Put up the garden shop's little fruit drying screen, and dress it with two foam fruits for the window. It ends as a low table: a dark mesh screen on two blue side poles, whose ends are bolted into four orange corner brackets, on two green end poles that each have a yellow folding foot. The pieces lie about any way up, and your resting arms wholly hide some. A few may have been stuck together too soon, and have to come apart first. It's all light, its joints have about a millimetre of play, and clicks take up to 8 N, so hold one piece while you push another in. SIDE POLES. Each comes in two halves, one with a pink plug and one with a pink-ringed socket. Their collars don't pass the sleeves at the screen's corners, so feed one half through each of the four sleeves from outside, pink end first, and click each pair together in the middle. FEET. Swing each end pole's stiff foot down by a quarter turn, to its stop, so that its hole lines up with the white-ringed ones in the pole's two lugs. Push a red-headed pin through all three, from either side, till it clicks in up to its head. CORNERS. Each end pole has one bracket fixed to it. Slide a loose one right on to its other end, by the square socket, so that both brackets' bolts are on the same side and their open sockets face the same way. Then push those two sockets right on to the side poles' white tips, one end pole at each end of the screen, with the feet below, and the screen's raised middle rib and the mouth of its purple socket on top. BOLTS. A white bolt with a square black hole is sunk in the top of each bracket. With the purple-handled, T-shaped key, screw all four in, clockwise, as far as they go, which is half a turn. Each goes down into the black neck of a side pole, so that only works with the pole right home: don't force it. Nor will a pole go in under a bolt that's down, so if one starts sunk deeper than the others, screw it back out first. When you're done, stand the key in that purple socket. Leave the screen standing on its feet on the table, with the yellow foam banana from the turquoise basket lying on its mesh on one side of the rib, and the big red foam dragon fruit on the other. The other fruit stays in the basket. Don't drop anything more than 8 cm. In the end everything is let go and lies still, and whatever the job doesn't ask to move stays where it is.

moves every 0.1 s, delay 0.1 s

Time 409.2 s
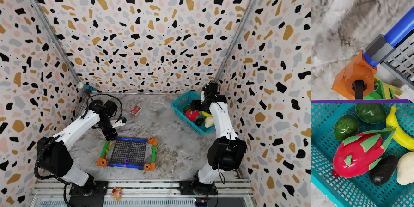C550 R579669384505587549599501488099 L438689347499600501561502421084

L502493501500496498490
L502490501500497498490
L503486502501497498490
L503482502501498498490
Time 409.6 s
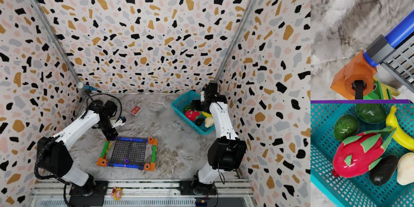C550 R579669384505587549599501488099 L438689347499600501562502422084

L503480502
L503484502
L502489501
L502493500
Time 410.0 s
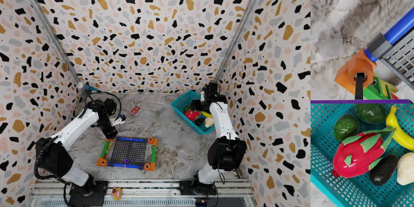C550 R579669384505587549599501488099 L438685347499600502562502422084

L502494501
L503494502
L503494503
L502494503
